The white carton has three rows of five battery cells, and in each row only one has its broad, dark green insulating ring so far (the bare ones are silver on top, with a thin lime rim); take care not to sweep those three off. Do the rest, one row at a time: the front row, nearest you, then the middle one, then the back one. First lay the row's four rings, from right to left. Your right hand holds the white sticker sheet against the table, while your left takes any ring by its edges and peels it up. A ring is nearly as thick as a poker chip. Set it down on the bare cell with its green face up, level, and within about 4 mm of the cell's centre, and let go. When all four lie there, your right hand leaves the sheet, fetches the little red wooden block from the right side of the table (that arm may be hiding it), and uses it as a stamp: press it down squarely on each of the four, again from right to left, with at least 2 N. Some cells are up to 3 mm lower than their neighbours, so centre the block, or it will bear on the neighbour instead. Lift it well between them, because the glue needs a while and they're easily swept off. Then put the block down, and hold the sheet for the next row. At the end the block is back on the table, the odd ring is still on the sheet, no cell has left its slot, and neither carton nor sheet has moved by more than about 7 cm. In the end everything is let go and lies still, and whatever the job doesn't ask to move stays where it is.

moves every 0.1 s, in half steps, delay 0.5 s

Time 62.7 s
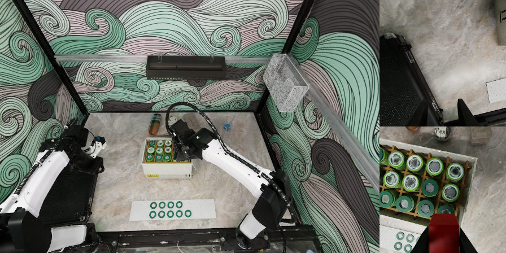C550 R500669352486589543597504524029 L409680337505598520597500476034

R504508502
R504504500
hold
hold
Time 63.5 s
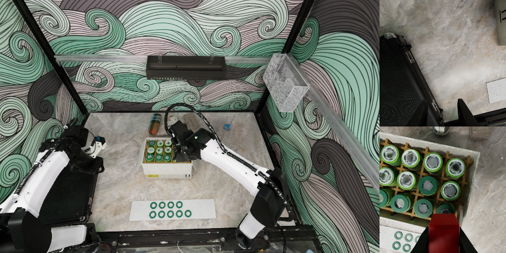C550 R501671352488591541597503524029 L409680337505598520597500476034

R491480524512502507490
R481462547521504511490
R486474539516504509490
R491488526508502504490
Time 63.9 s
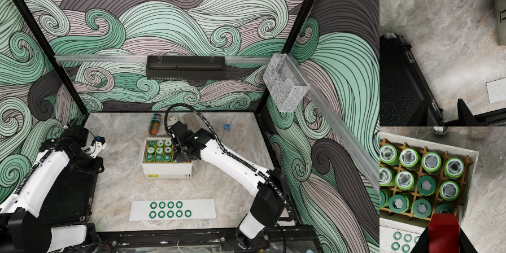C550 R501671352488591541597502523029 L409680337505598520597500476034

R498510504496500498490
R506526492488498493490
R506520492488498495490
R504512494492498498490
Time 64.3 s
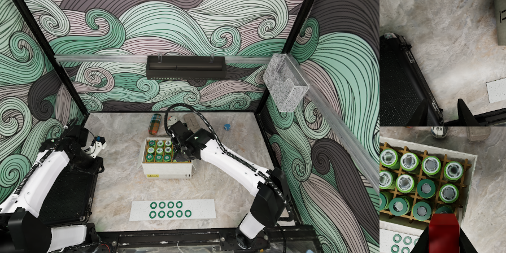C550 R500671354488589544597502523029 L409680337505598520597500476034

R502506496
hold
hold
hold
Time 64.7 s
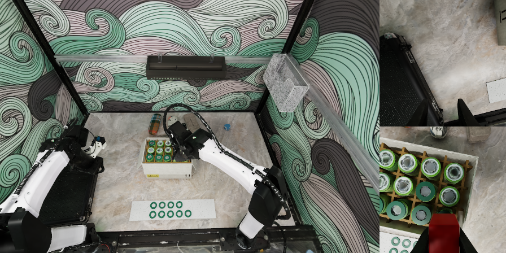C550 R500673354490590542597500522029 L409680337505598520597500476034

hold
hold
hold
hold
hold
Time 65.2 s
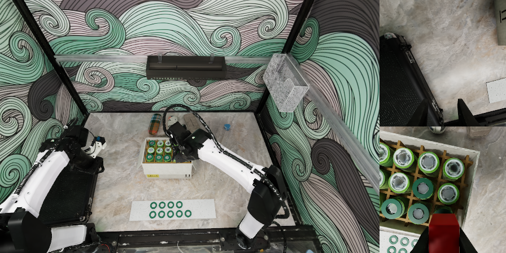C550 R501674353491591541597499523029 L409680337505598520597500476034

R500504502498500498490
R500510502
R498514502496500496490
R498516502
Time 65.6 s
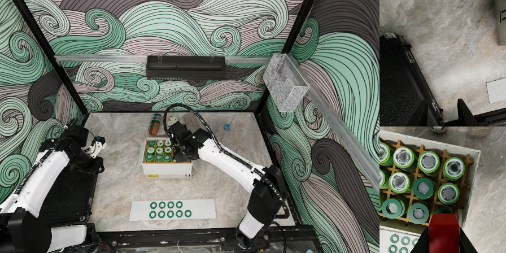C550 R501674353490591540597500523029 L409680337505598520597500476034

R498518504496500496490
R498516504
R496518504496500496490
R498520502496500496490
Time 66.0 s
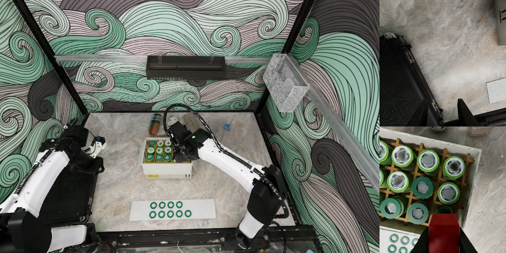C550 R501675353491592539597500523029 L409680337505598520597500476034

R500524500494500494490
R502530496492500492490
R500500500500500500490
hold
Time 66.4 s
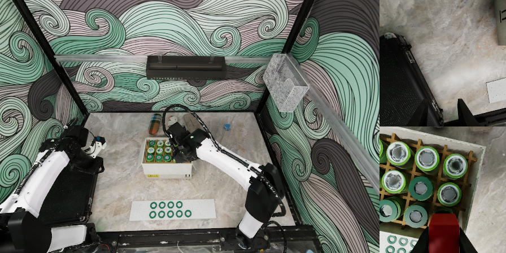C550 R501676353492592538597499523029 L409680337505598520597500476034

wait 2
R507520488492500494490
R515540477483498489490
R515538477483498489490
R515538477485498489490
R509490488500500502490
R506442496513500513490
R488434505513500517490
R465426518513500519490
R430434532519502519490
R404448541523506517490
R431492520512506507490
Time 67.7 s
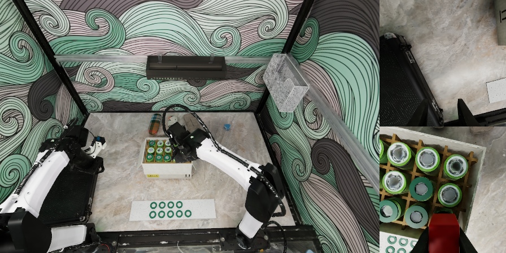C550 R501676353492592538597499523029 L409680337505598520597500476034

R464516504500504500490
R503530490492506494490
R517536481487504489490
R515532483487504489490
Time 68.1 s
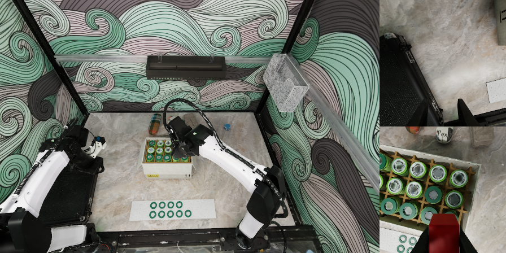C550 R496668356485589543597505524029 L409680337505598520597500476034

R509524488490504493490
R502510494496504498490
hold
hold
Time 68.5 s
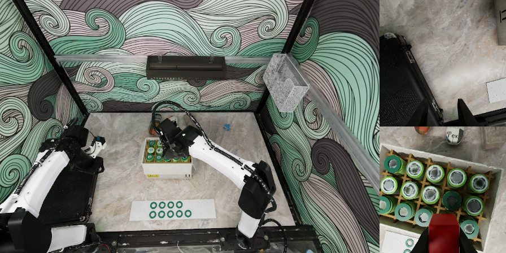C550 R490671355485589542597504525029 L409680337505598520597500476034

hold
R500504500
R500506500498502498490
R500512502
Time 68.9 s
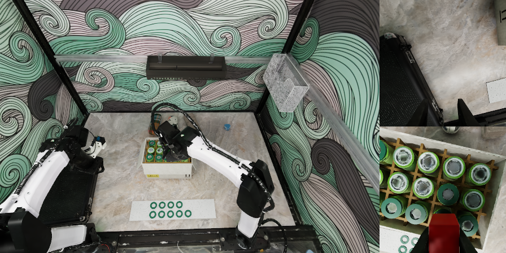C550 R492674354489592538597501525029 L409680337505598520597500476034

R496514504
R496516504498500496490
R496518504
R496518504496500496490
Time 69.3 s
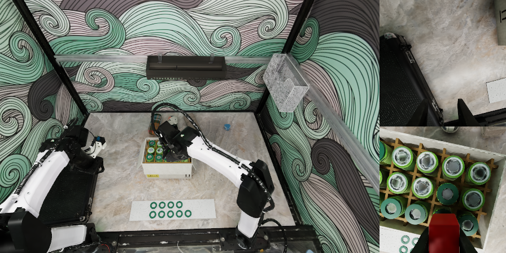C550 R492675353490592538597501523029 L409680337505598520597500476034

R496520504
R498524500494500494490
R498530496492500494490
R500500500500500500490
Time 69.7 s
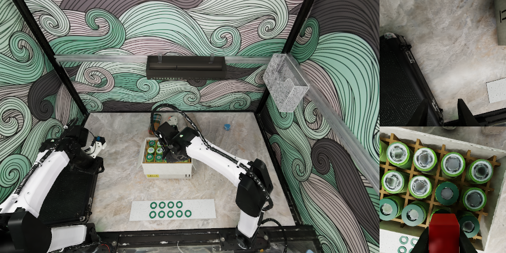C550 R492676353491593537597500523029 L409680337505598520597500476034

hold
hold
hold
R507522488492498494490
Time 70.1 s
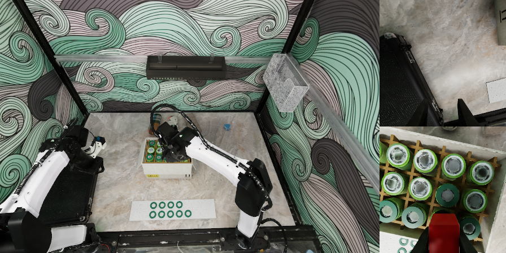C550 R492676354491592537597500523029 L409680337505598520597500476034

R515540477485498487490
R515540477485498487490
R515540479485498489490
R509490488498500502490
R504442496511500513490
R486434503515502515490
R463426516517504515490
R428434532523506517490
R402448543529508516490
R433494522516506505490
R470522506502504496490
R506532492493504490490
R519538483487502485490
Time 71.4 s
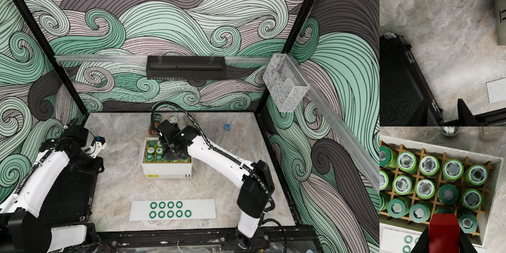C550 R490670354487591540598504522029 L409680337505598520597500476034

R517532485489502487490
R511526489492500492490
R504514494
R502504498
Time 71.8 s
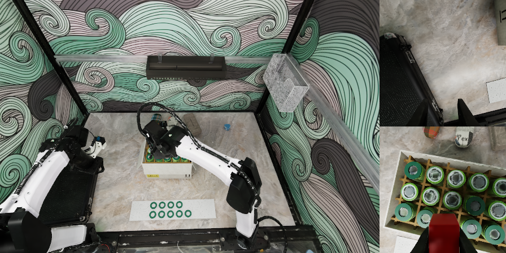C550 R480671355486589544597505522029 L409680337505598520597500476034

hold
hold
hold
R498500500
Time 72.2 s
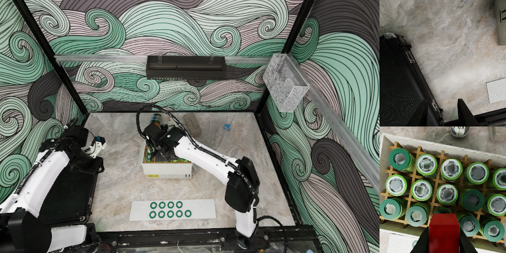C550 R482675354491591540598500521029 L409680337505598520597500476034

R498504502500500498490
R498508502
R498514502498500496490
R498518504
R498522504496500494490
R498522504496500494490
R498520504496500496490
R500522500494500494490
R502528498492500492490
R502532494492500492490
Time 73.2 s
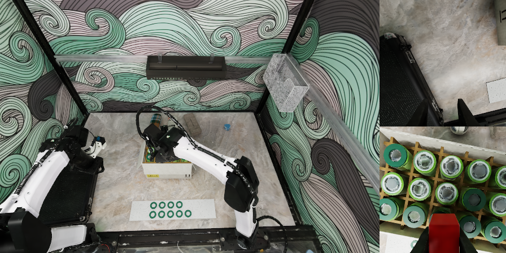C550 R482676353492592539598499521029 L409680337505598520597500476034

R505536490491500489490
R509542488489500487490
R511546489487500487490
R500500500500500500490
hold
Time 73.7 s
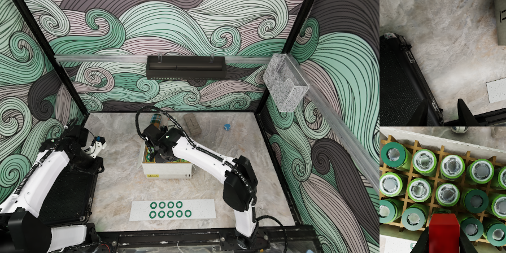C550 R482677354493592539598499521029 L409680337505598520597500476034

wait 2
R509522490492500494490
R517544481485498487490
R515542481485498487490
R515542479485498487490
R509492488498500500490
R504444498509500513490
R488434501511498515490
R470426506511496517490
R429434516511498515490
R395450520507498510490
R379480519510500507490
R389502514512504503490
R448520499506506494490
R490520493501506490490
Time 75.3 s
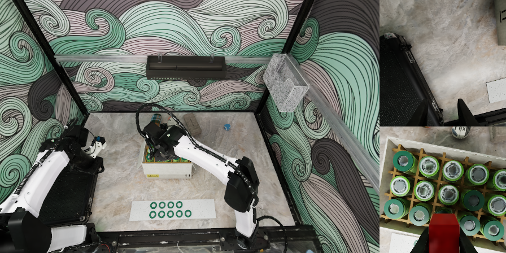C550 R480671354488590541598503521029 L409680337505598520597500476034

R523530485491504483490
R529544484487504479490
R523538487489502483490
R514530493493502488490
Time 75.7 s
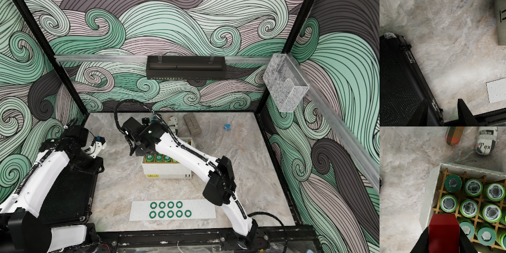C550 R460668357482588544597508524029 L409680337505598520597500476034

R508518496496502494490
R504510500
R502510500
R502506500
